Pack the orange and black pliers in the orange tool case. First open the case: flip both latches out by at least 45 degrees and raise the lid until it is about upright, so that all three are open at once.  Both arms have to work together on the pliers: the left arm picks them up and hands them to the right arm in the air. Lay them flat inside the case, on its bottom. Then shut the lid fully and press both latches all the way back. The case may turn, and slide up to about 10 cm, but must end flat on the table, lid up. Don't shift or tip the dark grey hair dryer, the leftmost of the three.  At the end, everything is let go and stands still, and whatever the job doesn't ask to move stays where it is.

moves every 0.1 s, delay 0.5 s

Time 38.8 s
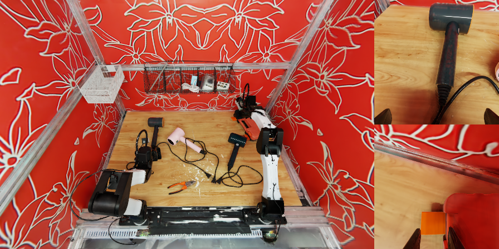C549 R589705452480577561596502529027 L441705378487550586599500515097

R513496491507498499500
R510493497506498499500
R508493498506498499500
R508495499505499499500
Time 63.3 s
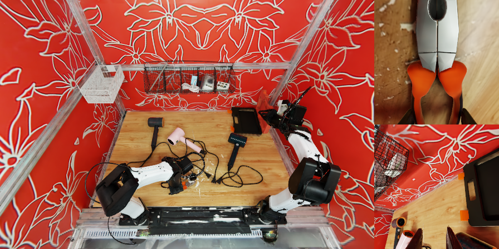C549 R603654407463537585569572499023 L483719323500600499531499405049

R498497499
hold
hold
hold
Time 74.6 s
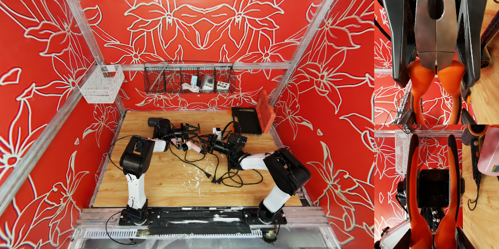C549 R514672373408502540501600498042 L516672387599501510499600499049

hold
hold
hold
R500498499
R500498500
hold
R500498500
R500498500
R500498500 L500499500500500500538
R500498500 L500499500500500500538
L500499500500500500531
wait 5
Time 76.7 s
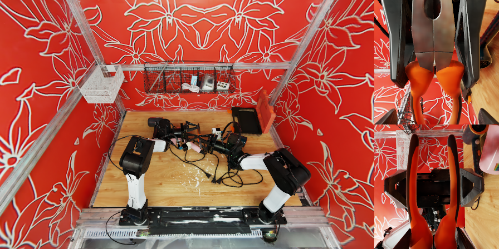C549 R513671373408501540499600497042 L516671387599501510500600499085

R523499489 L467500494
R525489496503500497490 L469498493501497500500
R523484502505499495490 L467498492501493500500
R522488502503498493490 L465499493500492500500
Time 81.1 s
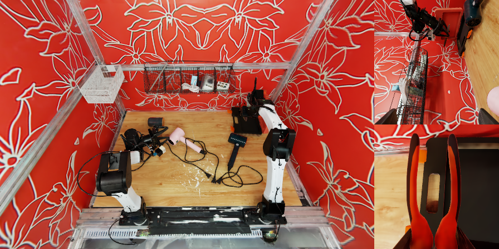C549 R597690438493584554599510497042 L473669383590501543500600499085

R508517498
R506517497
R506516497498502501490
R506517496498502501490
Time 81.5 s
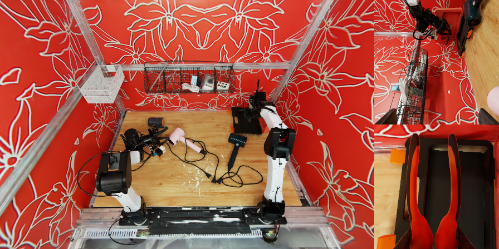C549 R605694440500583555600502496042 L473669383590501543500600499085

R505515496498502501490
R505514496498502501490
R504512497498502502490
R504509497498502502490
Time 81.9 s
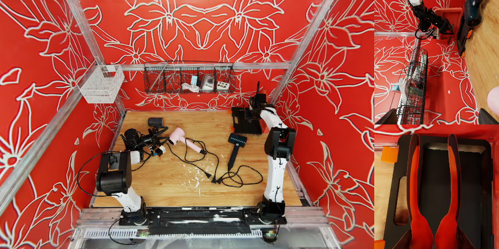C549 R607698441501583556600500497042 L473669383590501543500600499085

R503508496498502502490
R502509495497502502490
R501508495497502502490
R501507495497502502490
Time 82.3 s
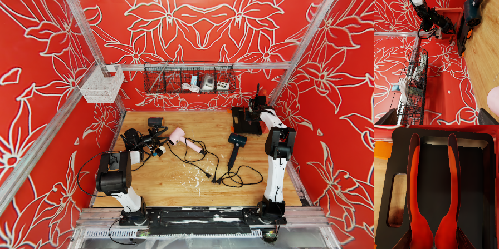C549 R608701440502583556600500497042 L473669383590501543500600499085

R501507495497502502490
R501507495497502502490
R501507495497502502490
R501505495497502501490
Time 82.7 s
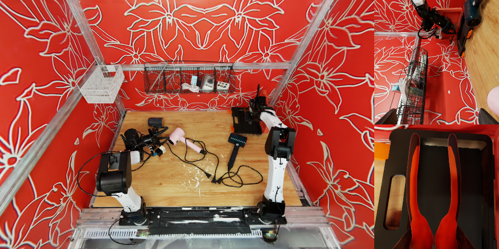C549 R609702441502582557600500497042 L473669383590501543500600499085

R500504496497501501490
R499502497
hold
R500497500
R500495502
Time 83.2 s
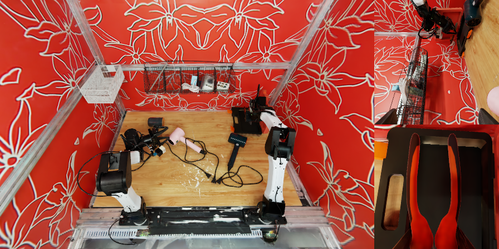C549 R609703441502583556600500496042 L473669383590501543500600499085

R500494503
R500494503
R500494503
R500495503
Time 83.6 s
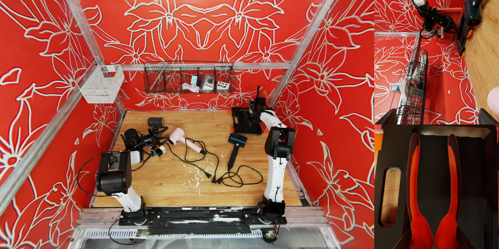C549 R609705439502585553600501495042 L473669383590501543500600499085

R500496502
R500498501
hold
hold
R502508501499501500490
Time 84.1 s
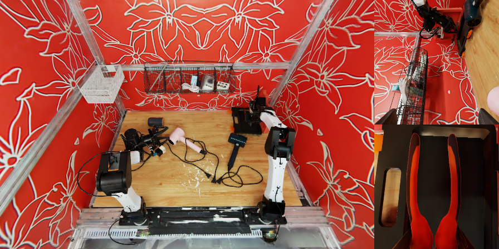C549 R609704439502584553600501495042 L473669383590501543500600499085

R503516502497502500490
R505524503495503500490
R505530501493503501490
R505526498494503501490
R505522496494503501490
R505516497495503500490
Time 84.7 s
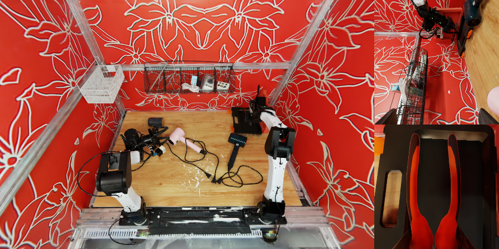C549 R609704440502584554600501495042 L473669383590501543500600499085

R505514499496502500490
R504512498497502500490
R503514496497502500490
R503515496497501500490
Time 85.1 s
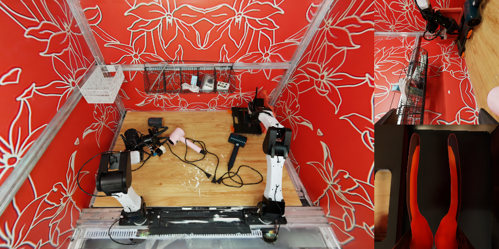C549 R610711441502586550600501493042 L473669383590501543500600499085

R503515496
R503517496
R502518496
R502517497
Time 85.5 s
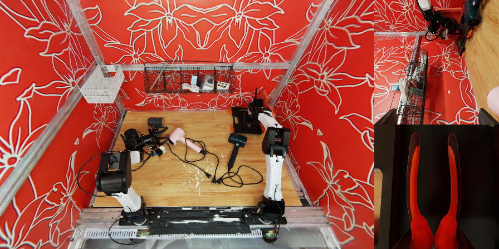C549 R610713442503587549600501492042 L473669383590501543500600499085

R502516497
R502515496
R502514496
R502514496
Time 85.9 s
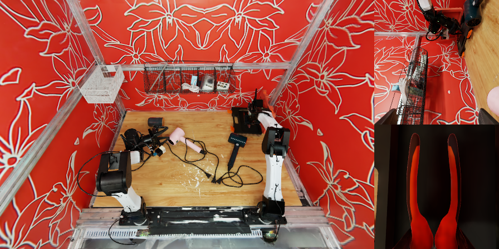C549 R611714442503588548600502492042 L473669383590501543500600499085

R502511496
R501507498
R501503499
hold
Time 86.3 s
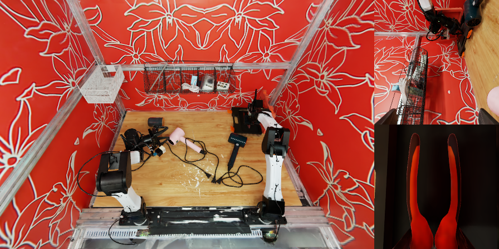C549 R611715442503588548600502492042 L473669383590501543500600499085

hold
R500499500500500500515
R500499500500500500515
R499499500500500500514
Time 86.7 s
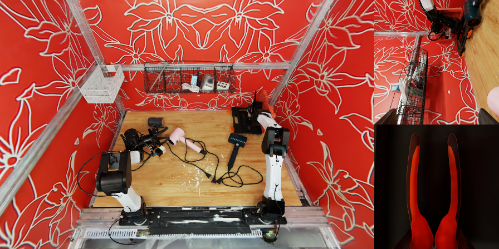C549 R611719441503589546600501491042 L473669383590501543500600499085

R499501498
R499501496
R499501496
R499501496
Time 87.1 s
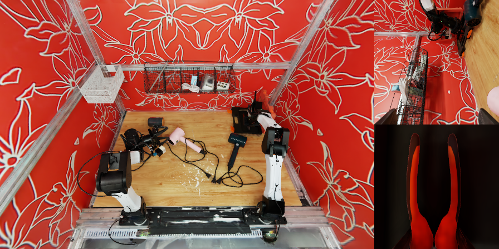C549 R611719441503588547600501491049 L473669383590501543500600499085

R499501496
R499501497
R499501497
hold
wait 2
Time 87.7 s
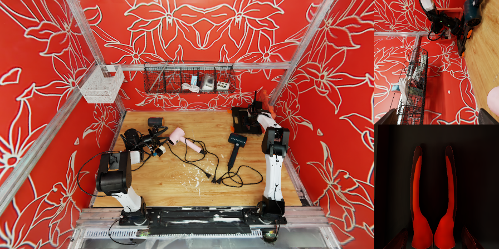C549 R611718442503588548600501491056 L473669383590501543500600499085

hold
R500487500
R500473500
R500459501502500499500
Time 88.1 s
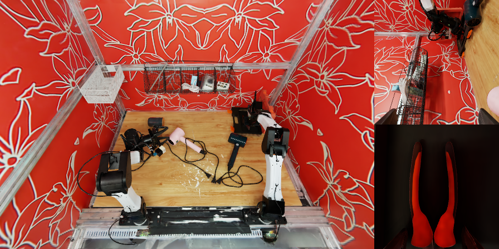C549 R611719441503588547600501491056 L473669383590501543500600499085

R500448503504500498500
R499438502509499493500
R498425501513498489500
R497414503518497485500
R494409507522495482500
R494412510523494480500
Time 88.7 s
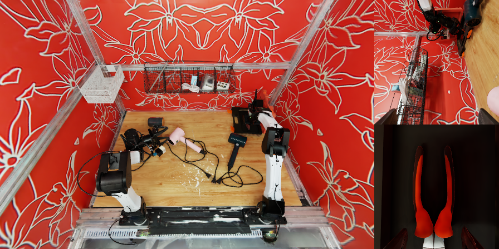C549 R611714441503589546600501491056 L473669383590501543500600499085

R496418510523494479500
R501424512522495480500
R504427512521496481500
R513439515518497485500
